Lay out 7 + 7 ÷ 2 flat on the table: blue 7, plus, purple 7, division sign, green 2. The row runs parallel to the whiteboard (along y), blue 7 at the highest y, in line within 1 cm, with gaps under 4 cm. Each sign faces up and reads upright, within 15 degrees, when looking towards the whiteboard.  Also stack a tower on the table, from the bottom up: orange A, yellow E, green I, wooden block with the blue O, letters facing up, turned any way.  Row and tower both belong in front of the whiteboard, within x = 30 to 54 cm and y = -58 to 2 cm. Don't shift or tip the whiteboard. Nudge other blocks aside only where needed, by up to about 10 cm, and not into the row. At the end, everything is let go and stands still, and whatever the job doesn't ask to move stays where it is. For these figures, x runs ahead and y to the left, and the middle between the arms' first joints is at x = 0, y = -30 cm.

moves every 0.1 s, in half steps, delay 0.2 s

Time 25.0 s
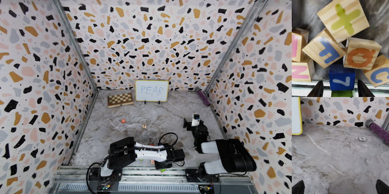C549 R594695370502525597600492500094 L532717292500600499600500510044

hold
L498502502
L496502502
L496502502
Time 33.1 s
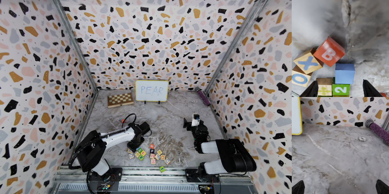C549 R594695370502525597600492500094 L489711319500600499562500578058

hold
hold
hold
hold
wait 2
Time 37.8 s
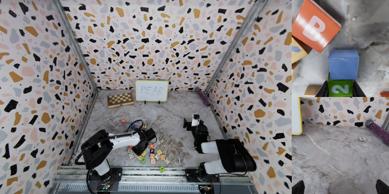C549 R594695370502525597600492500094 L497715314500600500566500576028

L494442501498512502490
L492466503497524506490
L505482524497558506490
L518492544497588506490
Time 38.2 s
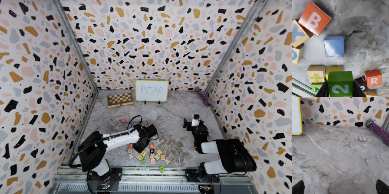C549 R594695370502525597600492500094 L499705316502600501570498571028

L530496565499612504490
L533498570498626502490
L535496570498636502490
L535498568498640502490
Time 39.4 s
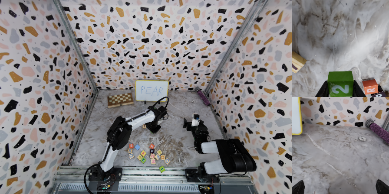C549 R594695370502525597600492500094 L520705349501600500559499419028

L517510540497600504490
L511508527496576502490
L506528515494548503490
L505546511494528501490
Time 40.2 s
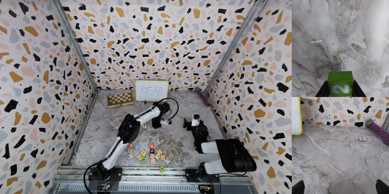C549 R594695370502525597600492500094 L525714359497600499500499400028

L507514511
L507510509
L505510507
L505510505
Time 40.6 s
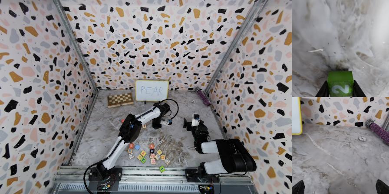C549 R594695370502525597600492500094 L526716360498600499499499400028

L505508505
L505506505
L502506504
L504504501
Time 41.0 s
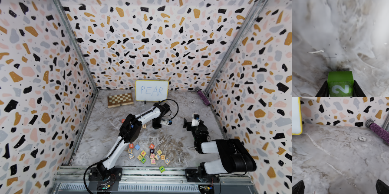C549 R594695370502525597600492500094 L526716360498600500499500400028

L506502499
L506500497
L504500498
hold
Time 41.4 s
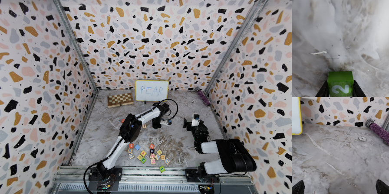C549 R594695370502525597600492500094 L526717361499600499499499400028

hold
hold
hold
L500498500500500500514
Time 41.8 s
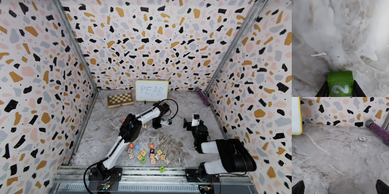C549 R594695370502525597600492500094 L527717360500600499499499400028

L500498498500500500509
L500460500500500500505
L500424500
L500404498
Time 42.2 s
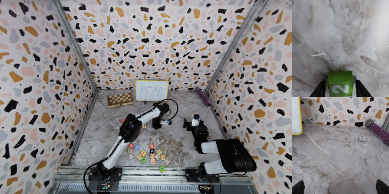C549 R594695370502525597600492500094 L527716360500600499499499400037

L493410491
L481448464493510509500
L479478444491520511500
L483496395493550511510
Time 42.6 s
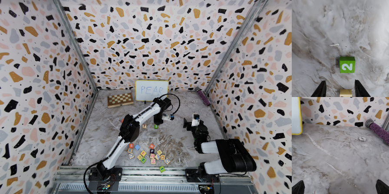C549 R594695370502525597600492500094 L529701363504600503499503400036

L490482362499576504510
L508464342505596495506
L523460346510606485500
L521478362508602485500
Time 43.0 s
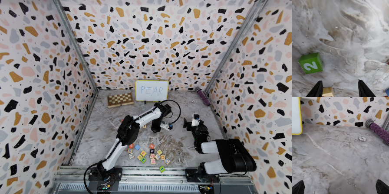C549 R594695370502525597600492500094 L524705342494600494470492405046

L512496375507596489500
L511500412505574491500
L509496440505554491500
L508506471507530491500
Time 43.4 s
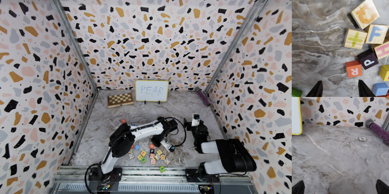C549 R594695370502525597600492500094 L527706318495600497425494434046

L504522483505516491500
L500526488505508493500
L505520491505504493500
L507504493505504493500
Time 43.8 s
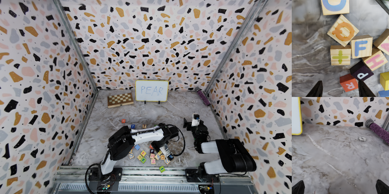C549 R594695370502525597600492500094 L527710316496600497420496440046

L505496495503502496500
L499494494
L495494495
L495494495
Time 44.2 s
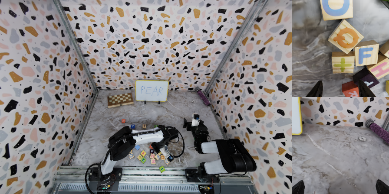C549 R594695370502525597600492500094 L528711316499600499420498441046

L493492495
L493494495
L495492495
L498490498
L500490500
L498494502
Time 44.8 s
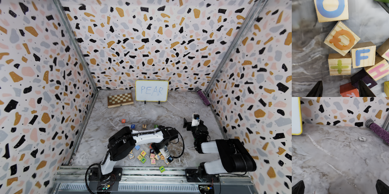C549 R594695370502525597600492500094 L528712315498600498419498441046

hold
L496502502
hold
L500508500
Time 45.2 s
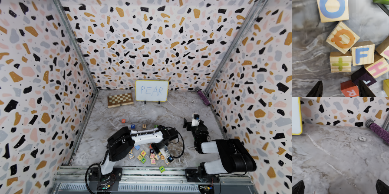C549 R594695370502525597600492500094 L528711315499600499419499441046

L504516499
L504528499
L504540499
L506542501
L510540503
L510534503
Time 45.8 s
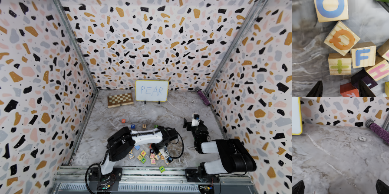C549 R594695370502525597600492500094 L527713315499600500419499441046

L506530501
L511526489
L517524476
L515524476
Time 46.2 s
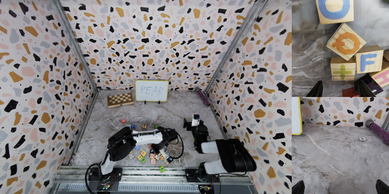C549 R594695370502525597600492500094 L529714314501600500419501442046

L510522487
L506518499
L504518503
L504518503
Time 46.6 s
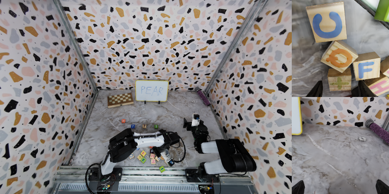C549 R594695370502525597600492500094 L530715311500600500418500443046

L504518503
L507514505
L507506505
L509498505
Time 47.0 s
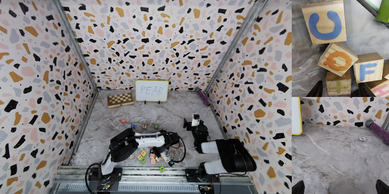C549 R594695370502525597600492500094 L530717311498600499419498442046

L506496503
L502498502
hold
hold
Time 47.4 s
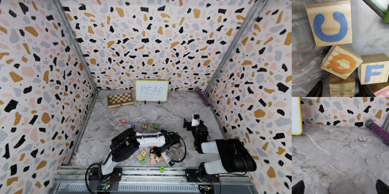C549 R594695370502525597600492500094 L531717311499600500419499442046

hold
L498500498500500500473
L498500498500500500473
L498500498500500500485
L498500498500500500491
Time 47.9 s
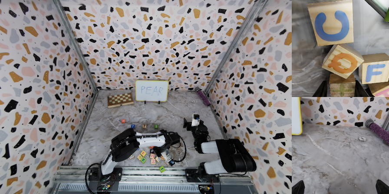C549 R594695370502525597600492500094 L531717312499600500419499442028

L498500498500500500491
L498500498500500500491
L498466498
L498434498
L498412498
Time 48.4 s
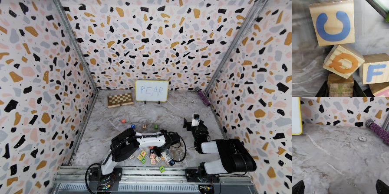C549 R594695370502525597600492500094 L531717312499600500419499441029

L502400500
L485420512500492498490
L469446524500484502490
L433466563498462502490
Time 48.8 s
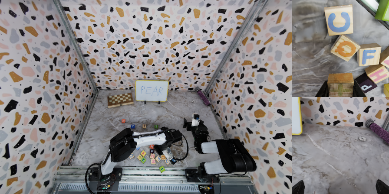C549 R594695370502525597600492500094 L532706312500600500419500441029

L409470596498444502490
L390472619500430500490
L385476626500426500490
L388488621500426500490
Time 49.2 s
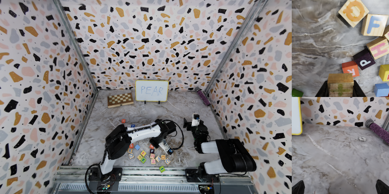C549 R594695370502525597600492500094 L518703330499600499442499418029

L390494619500426500490
L399500610500430500490
L410504604500434500490
L441522578500452500490
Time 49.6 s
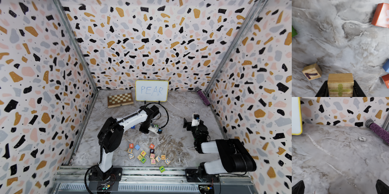C549 R594695370502525597600492500094 L500703349499600499476499403029

L465538555498466500490
L487552526498484500490
L504560514500494500490
L507560507
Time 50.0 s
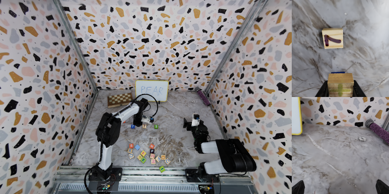C549 R594695370502525597600492500094 L491707360499600499499499400029

L508556503
L509542505
L509528505
L506518503
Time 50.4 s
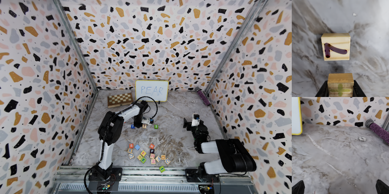C549 R594695370502525597600492500094 L491714360499600499500499400029

L506514499
L503512496
L501512494
L501512494
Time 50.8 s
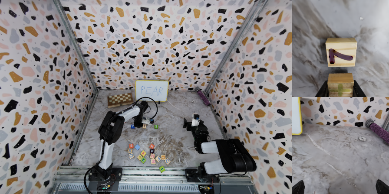C549 R594695370502525597600492500094 L492715361500600500500500400029

L501512492
L501512494
L499508496
hold
hold
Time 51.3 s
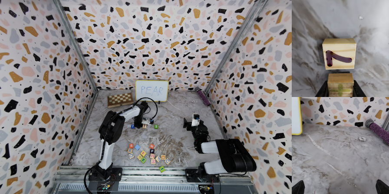C549 R594695370502525597600492500094 L492717361499600499500499400029

hold
hold
L500498500500500500514
L500496500500500500508
L500464500500500500505
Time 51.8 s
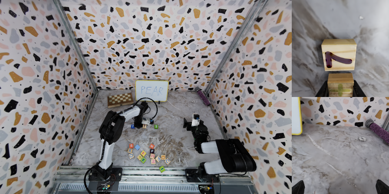C549 R594695370502525597600492500094 L492717361499600499500499400035

L500432500
L502410502
L502400504
L502418482504492498500
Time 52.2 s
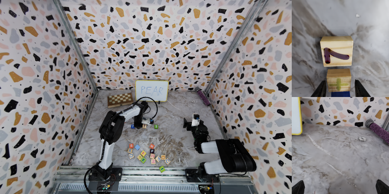C549 R594695370502525597600492500094 L492713361499600498500498400037

L501438462502484498500
L508454420502464498513
L514468387502446500513
L521476364502430498508
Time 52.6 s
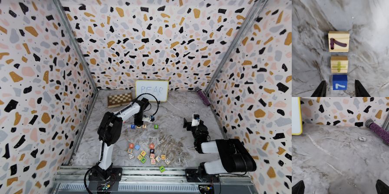C549 R594695370502525597600492500094 L493705357499600498506498400042

L527476367506420497500
L528484375509412495500
L531490377509406495500
L527498384509408493500
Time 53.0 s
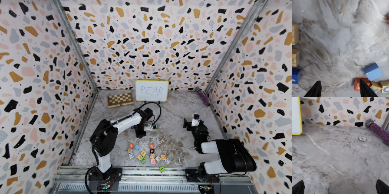C549 R594695370502525597600492500094 L496705333496600496535498406050

L527500394509412493500
L523498427507428493500
L520494453507442491500
L516504480505460491500
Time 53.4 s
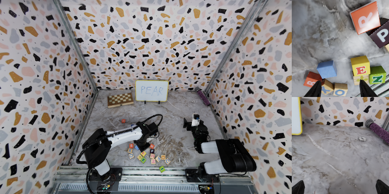C549 R594695370502525597600492500094 L499707313496600497565501424050

L509514493505474493500
L508516497505486493500
L510516499505492493500
L510508501505496493500
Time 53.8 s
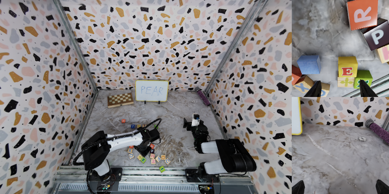C549 R594695370502525597600492500094 L500710310497600498576501436050

L508502503503498496500
L509496505
L504496503
L504496501
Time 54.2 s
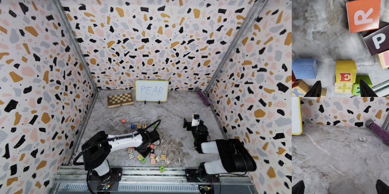C549 R594695370502525597600492500094 L501711310499600499577500437050

L504496501
L504496501
L502496502
L502496504
L502496502
L502496502
L502496502
L502496502
L502496502
L502496502
L502496502
L502496502
L502496502
L502496502
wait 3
L503504496500502500500
L505512489500506500500
L505522489
L501532492
